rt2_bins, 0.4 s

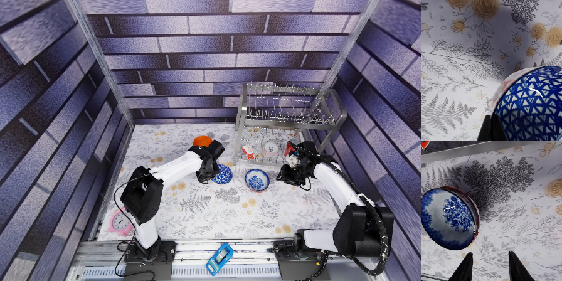R 263 -273 123, 22 27 -94, -19 -93 -32, 38. L 294 61 103, 19 -12 -97, 31 -93 18, 4. Camera -130 56 884, 64 0 -77, -1 -100 -1

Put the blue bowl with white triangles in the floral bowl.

0 116 100 140 129 125 116 151 118 91 148 129 127 127 255
